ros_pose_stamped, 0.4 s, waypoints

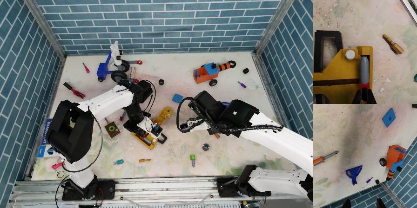R 233 -168 185, 57 -11 -82, 79 35 50, 31. L 207 92 73, -32 -18 -93, -77 62 14, 8. Camera -100 31 833, 51 0 -86, -2 -100 -1
right_pose: {position: {x: 0.2329, y: -0.1679, z: 0.1852}, orientation: {x: 0.556, y: 0.773, z: 0.127, w: 0.276}}
right_gripper: {position: 0.0313}
left_pose: {position: {x: 0.2069, y: 0.0919, z: 0.0733}, orientation: {x: 0.437, y: -0.880, z: 0.011, w: 0.187}}
left_gripper: {position: 0.0081}

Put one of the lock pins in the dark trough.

right_pose: {position: {x: 0.2328, y: -0.1679, z: 0.1853}, orientation: {x: 0.556, y: 0.774, z: 0.127, w: 0.277}}
right_gripper: {position: 0.0317}
left_pose: {position: {x: 0.2035, y: 0.0936, z: 0.0730}, orientation: {x: 0.433, y: -0.882, z: 0.009, w: 0.185}}
left_gripper: {position: 0.0000}
